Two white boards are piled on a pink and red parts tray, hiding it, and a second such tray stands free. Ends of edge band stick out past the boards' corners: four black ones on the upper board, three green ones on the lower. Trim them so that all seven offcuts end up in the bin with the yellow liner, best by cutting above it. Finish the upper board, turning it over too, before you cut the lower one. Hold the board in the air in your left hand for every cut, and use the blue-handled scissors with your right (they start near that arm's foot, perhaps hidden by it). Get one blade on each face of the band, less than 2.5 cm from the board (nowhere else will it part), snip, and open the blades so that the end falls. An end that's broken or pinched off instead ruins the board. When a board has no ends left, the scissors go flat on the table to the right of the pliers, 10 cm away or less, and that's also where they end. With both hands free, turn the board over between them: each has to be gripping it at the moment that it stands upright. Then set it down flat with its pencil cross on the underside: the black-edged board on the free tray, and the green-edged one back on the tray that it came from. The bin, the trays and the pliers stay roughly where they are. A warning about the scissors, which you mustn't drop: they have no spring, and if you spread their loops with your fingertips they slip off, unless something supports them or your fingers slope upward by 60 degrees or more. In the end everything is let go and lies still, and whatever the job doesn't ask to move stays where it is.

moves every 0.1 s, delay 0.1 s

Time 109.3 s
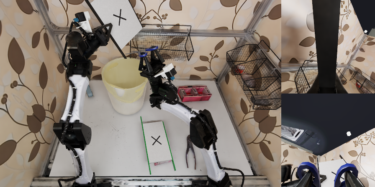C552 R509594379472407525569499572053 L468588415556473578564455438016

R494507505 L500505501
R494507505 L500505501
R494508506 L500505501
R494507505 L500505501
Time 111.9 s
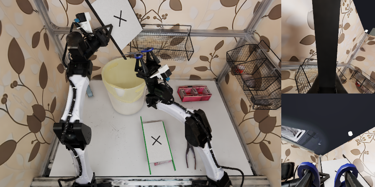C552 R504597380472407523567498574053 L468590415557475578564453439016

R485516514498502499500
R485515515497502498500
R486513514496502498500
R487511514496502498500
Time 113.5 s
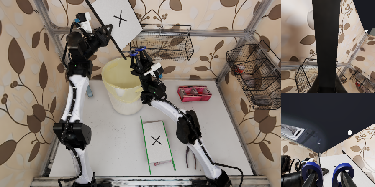C552 R498600387472407525569499573037 L468590415557475578564453439016

R498504502499500500493
R499502501500500500493
R500502501500500500495
R500502501500500500493
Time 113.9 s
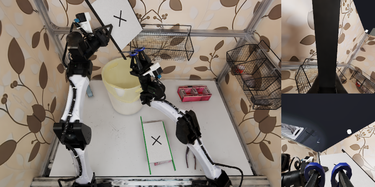C552 R498601387472407525569499573032 L468590415556475579564453439016

R500501501500500499493
R501501502500500499495
R501501502500500499494
R500501501500500500495
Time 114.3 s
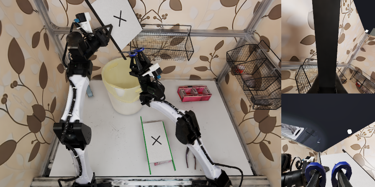C552 R497601387472407525568499573029 L468590415556475579564453439016

R500501501500500499495
R500501501500500500514
hold
hold
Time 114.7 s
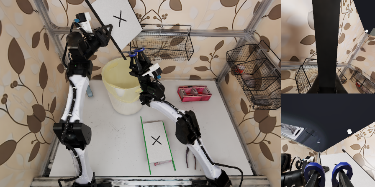C552 R497601387472407525569499573037 L468590415557475579564453439016

R501499499500500500493
R502496497
R503496497
R504493495502500501511
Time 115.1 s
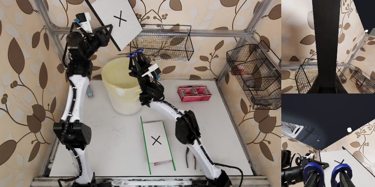C552 R496603388471408527569499573036 L468590415557475578564453439016

R504492495502500501511
R503493496501500501514
R503493496501500501509
R503493496501500501505
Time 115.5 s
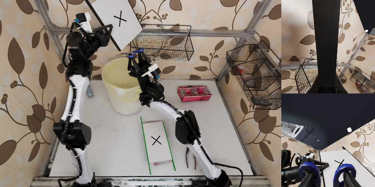C552 R496603388471408527569499573050 L468590415557475578564453439016

R503494497
R503494497
R503494497
R503494497
R503494497
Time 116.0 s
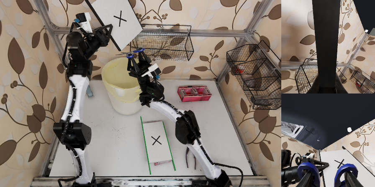C552 R496603388471408527569499573053 L468590415557475578564453439016

R502494497
R502496498
hold
hold
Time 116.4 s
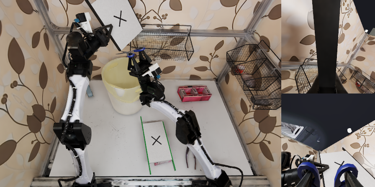C552 R496602387471408526569499573053 L468590415557475578564453439016

hold
R502499498
R504497497
R509494492
R514490487
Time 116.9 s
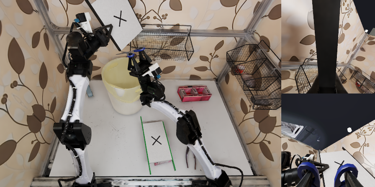C552 R497602387470408527569499573053 L468590415557475578564453439016

R520485482
R525480478503500502500
R528478475503500503500 L502501498
R528477474503500503500 L504502495500501501490
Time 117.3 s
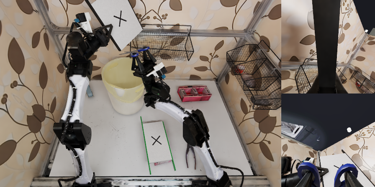C552 R503596382470409528569499572053 L468590415557475578564453439016

R527478475503501502500 L511506489499502502490
R525479477502501502500 L517509483498502502490
R523481480502502501500 L525510474498504504490
R520482483501503501500 L530507467500504505490
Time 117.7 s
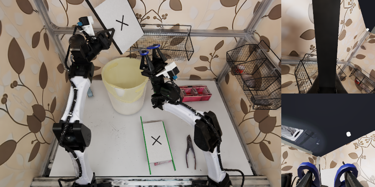C552 R512587373472407526570499571053 L472596414559480578562450440016

R516485487501503501500 L531507466502504505490
R512488492500503500500 L530510467503504505490
R507494497499503500500 L523509475503502504490
R504497501498504499500 L521515481502501504490
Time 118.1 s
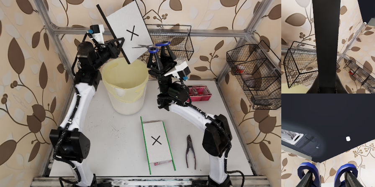C552 R518580367475406523571498571053 L483601405565484574560450437016

R502499503498504499500 L520520484501501505490
R501500505497504499500 L520522484501501505490
R500500506497504499500 L523524484501502505490
R500500506497504499500 L524524484501502505490
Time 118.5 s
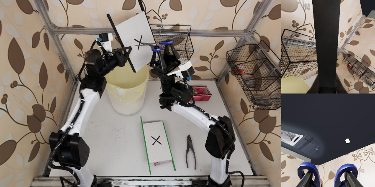C552 R520577365476405522572498569053 L491609400568488572559451436016

R499500507497504499500 L521521484502502504490
R499501507497503499500 L521521485503502504490
R498502507497503499500 L521522486503502504490
R498502506497502499500 L516515489504502503490
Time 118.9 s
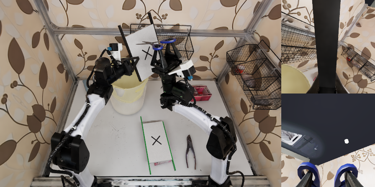C552 R521575365476406523574498568053 L499620396571494570558450436016

R498503506498502499500 L515514490504502503490
R498503507 L512511491504501502490
R497504507 L509508493505501502490
R496505508 L508505493504501502490
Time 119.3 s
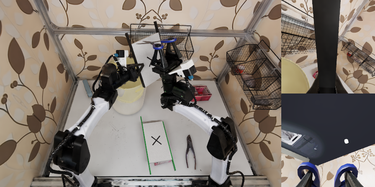C552 R521575364476406523574498567053 L504628394573497568558450436016

R496506509 L506502494505501501490
R493507511 L504499495505501501490
R491508512 L502498495505501501490
R489510514 L501497496504500501490
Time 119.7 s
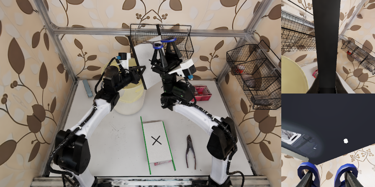C552 R521574365477405523575498566053 L506630394574497567558451435016

R488514515 L501497496504500501490
R487516516497500499500 L501498496503500501490
R487515515 L501498496503501501490
R487513515 L501498496
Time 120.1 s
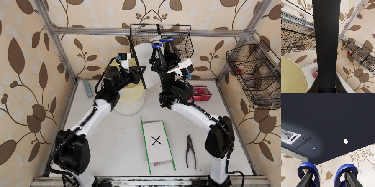C552 R520575366477406524575498566053 L506630394574497568558452434016

R488513513 L500496496
R489512511 L500495497
R490511509 L500495497
R491510508 L500497498
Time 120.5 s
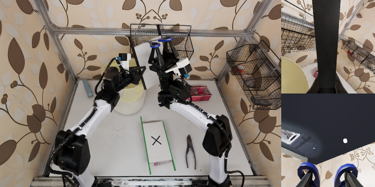C552 R519576368477406524575499566053 L506630393574496568559454434016

R491510508
R491510508
R492510508 L501503501
R495507505 L500503501
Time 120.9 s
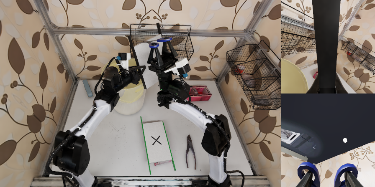C552 R518578369477406525575499566053 L506628393574495567558454433016

R498502501 L500502501
R501498498 L501503501
R501498498 L500502501
R501498499 L500502501
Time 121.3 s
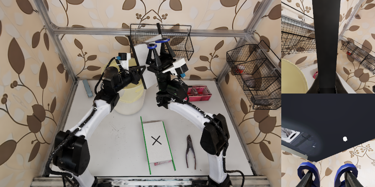C552 R517579371476406526575499566053 L506628393574495567558454433016

R501499499 L500502501
L500502501
L500502501
L500502501
R498503503 L500502501
R495505505 L500502501
R493508508 L500502501
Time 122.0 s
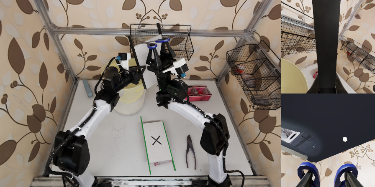C552 R517579371477406525575499566053 L506628393574495567558454433016

R491510510 L500502501
R490510511 L500502501
R490509511
R489509512
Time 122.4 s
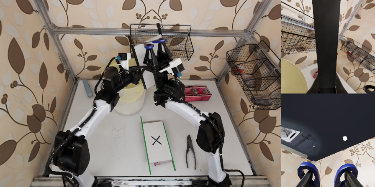C552 R514581374476406526575499566053 L506629393574495567558454433016

R489509512
R490509511
R491509510
R492509508
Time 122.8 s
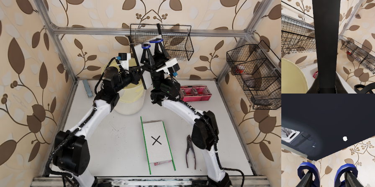C552 R512584377477406525575499566053 L506629393574495567558454433016

R492509507
R493509507
R493509506
R494509506
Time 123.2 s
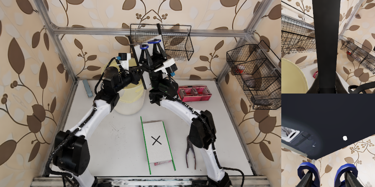C552 R510586379477406525575499566053 L506629393574495567558454433016

R495507504500500499495
R496505503500500499495
R498503501500500500493
R498502500500500500493
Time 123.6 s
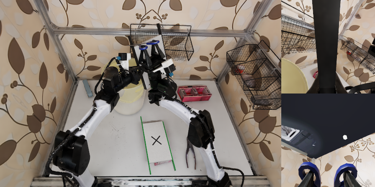C552 R509587380477406526576499566047 L506629393574495567558454433016

R498502500500500500493
R498502501500500500493
R498502501500500500493
R498502501500499500493
